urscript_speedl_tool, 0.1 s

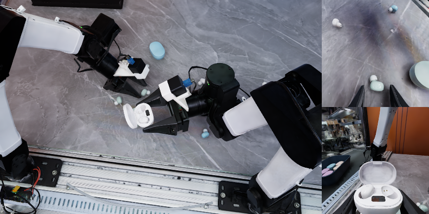R -34 568 239, -96 2 -27, -27 6 96, 59. L -60 681 374, 73 61 -30, -38 0 -92, 36. Camera 701, 0 91 42, 100 0 0

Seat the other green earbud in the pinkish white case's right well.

speedl(in_tool([0.000, 0.000, 0.000, 0.00, 0.00, 0.00]), a=5) # right
rq_move(128) # right
speedl(in_tool([0.000, 0.000, 0.000, 0.00, 0.00, 0.00]), a=5) # left
rq_move(156) # left
